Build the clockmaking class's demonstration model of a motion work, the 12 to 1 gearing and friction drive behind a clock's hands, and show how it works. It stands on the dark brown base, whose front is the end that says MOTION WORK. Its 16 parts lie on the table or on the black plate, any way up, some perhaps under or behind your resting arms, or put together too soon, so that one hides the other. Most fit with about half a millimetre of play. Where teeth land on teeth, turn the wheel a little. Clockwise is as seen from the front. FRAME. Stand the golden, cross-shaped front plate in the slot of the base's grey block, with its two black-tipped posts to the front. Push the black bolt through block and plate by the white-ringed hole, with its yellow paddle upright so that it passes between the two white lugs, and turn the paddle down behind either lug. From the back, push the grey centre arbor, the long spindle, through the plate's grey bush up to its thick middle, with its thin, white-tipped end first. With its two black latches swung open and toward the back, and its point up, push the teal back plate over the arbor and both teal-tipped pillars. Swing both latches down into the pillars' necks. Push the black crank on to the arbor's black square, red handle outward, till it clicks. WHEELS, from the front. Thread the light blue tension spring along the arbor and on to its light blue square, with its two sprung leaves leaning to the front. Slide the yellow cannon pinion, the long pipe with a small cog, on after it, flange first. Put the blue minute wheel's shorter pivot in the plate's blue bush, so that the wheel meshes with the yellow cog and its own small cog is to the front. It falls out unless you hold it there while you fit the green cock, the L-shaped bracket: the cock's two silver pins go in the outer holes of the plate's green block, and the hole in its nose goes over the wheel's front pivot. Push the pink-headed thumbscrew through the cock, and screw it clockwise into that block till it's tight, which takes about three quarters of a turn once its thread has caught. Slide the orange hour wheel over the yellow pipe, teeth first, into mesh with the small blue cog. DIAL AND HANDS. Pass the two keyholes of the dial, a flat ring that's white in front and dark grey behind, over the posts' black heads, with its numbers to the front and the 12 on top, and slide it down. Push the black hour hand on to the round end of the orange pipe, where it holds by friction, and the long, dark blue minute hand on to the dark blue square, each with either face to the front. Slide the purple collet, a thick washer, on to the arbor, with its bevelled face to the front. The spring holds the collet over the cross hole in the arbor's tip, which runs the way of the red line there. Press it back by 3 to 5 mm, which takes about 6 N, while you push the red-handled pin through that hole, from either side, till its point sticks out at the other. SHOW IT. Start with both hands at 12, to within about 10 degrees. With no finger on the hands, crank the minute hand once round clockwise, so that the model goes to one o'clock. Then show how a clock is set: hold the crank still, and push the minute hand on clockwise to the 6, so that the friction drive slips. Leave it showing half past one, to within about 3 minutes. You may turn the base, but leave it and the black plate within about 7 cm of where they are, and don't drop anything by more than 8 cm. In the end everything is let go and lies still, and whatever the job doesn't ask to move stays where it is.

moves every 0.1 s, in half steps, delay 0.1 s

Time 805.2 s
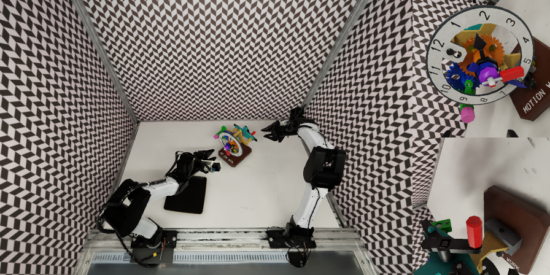C551 R577680403435564542545576453033 L506675368571521567523583449039

R517462479
R517460481504498500500
R517466481
R513470481
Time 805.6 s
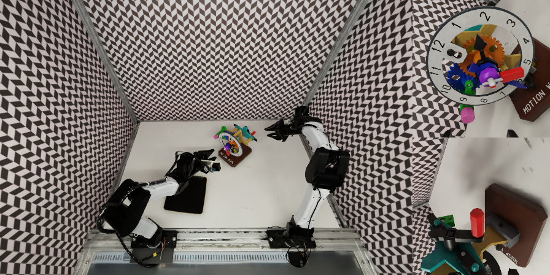C551 R581677401435564542545576454033 L506675368572521567523583449039

R511468483504498500500
R511466485506498498500
R513466485506498498500
R511466485506498498500
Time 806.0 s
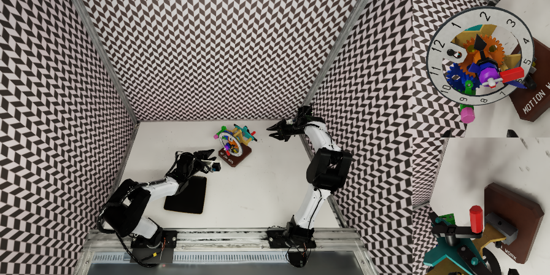C551 R582675400436564543545576454033 L506675368572521567523583449039

R505470488
R501476488
R499478488
R499478488
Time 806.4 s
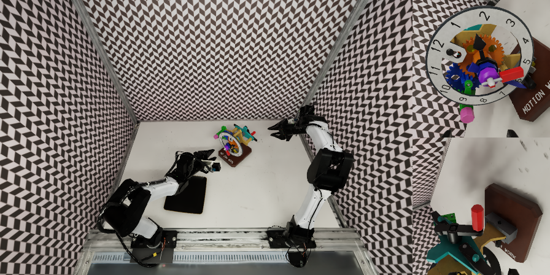C551 R583674400436564543545577454033 L506675368572521567523583449039

R499478490
R499480492
R500486494
R500496498
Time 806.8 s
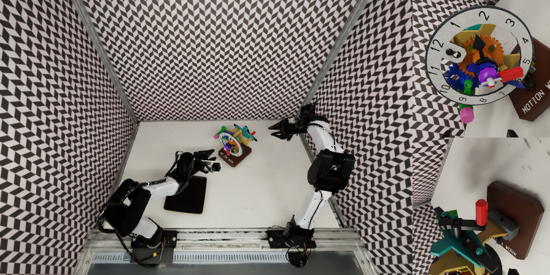C551 R583671399436563544546577456033 L506675368572521567523583449039

hold
R500506500
R502506500
R500506500
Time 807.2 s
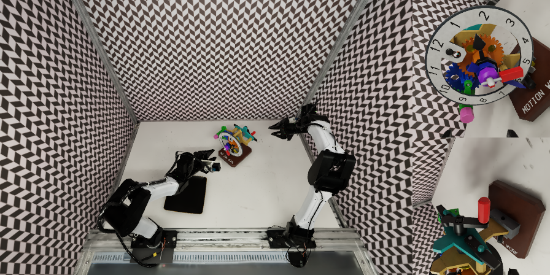C551 R583671399436563544546577456033 L506675368572521567523583449039

R500506500
R500506500
R500504500
R500504500
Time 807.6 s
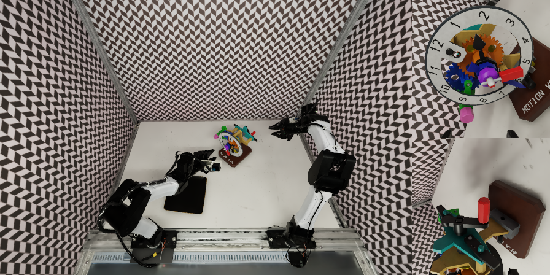C551 R583671399436563544546577456033 L506675368572521567523583449039

R500504500
R500504500
R500504500
R500504500
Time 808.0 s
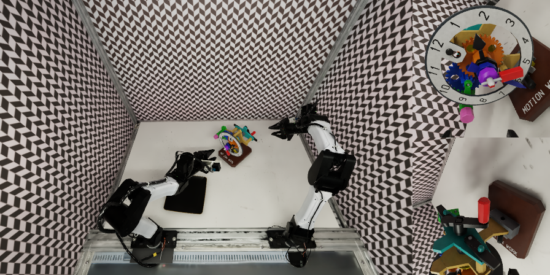C551 R583671399436563544546577456033 L506675368572521567523583449039

R500504500
R500504500
R500504500
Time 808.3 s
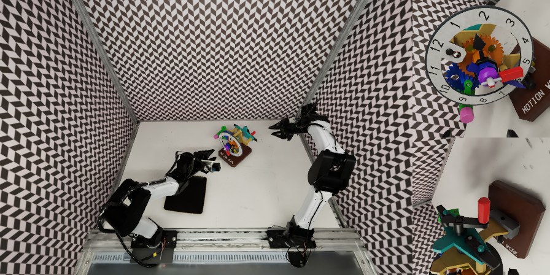C551 R583671399436563544546577456033 L506675368572521567523583449039

R500504500
R500504500
R500504500
R500504500
done
